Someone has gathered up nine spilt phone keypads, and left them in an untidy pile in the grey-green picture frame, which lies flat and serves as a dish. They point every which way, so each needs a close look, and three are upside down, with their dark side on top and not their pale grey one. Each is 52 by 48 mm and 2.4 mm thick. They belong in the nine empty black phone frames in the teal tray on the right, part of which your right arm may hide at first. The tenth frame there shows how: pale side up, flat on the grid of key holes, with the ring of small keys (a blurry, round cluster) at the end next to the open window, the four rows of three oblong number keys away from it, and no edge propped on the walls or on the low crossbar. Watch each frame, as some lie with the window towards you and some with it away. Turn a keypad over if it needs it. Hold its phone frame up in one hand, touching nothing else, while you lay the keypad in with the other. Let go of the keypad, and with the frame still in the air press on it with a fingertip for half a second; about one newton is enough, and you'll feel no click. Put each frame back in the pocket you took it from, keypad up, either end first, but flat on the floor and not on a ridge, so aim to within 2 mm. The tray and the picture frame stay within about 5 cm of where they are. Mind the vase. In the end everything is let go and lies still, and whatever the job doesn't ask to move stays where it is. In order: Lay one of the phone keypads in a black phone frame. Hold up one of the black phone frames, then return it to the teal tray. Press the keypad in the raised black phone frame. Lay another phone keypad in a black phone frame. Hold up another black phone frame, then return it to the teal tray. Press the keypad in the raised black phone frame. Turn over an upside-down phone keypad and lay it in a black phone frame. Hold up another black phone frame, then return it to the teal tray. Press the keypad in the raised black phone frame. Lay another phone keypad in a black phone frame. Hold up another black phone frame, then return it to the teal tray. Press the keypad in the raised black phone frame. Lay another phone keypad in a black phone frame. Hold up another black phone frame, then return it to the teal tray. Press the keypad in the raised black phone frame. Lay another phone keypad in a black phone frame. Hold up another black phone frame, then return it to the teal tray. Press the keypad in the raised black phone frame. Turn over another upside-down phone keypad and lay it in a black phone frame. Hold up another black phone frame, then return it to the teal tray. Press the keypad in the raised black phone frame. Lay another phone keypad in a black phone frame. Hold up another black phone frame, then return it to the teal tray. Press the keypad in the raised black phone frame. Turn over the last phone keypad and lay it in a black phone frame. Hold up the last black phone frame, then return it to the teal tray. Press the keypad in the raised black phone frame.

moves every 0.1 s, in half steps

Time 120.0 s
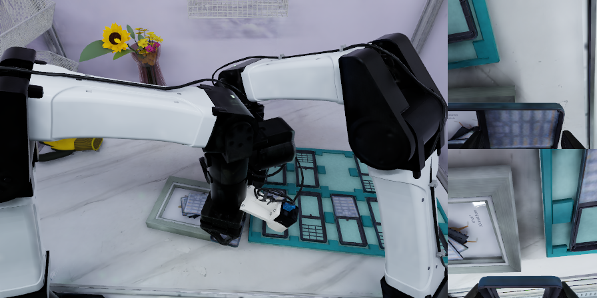C543 R501625344490595469596500472053 L500617325495600499477498403061

L491478479
L488482468
L485484462
L484492463
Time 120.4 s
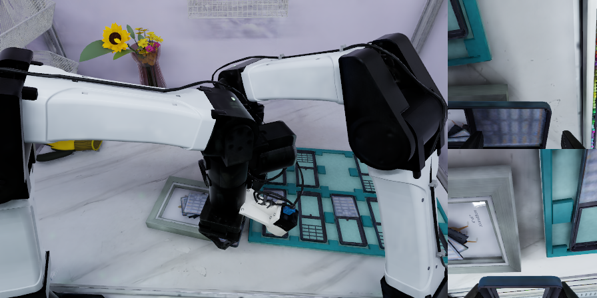C543 R501625344490595469596500472053 L499616322494600498478497402061

L486500471
L493510484
L499514490
L501518491
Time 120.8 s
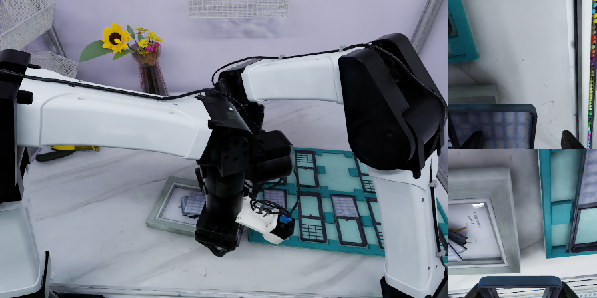C543 R502625345491595470596500472053 L498619320494600498479497402061

L499522490
R497496498 L497518489
R495494497 L494514490
R495490497 L493510489
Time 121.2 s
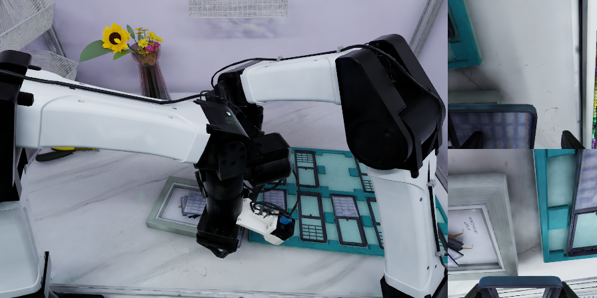C543 R502626345493595470596498472054 L498620321496600499479498402061

R493490496 L491508488
R493490496 L489508487
R495490497 L489508487
R495490497 L491508488
R495490497 L493508489
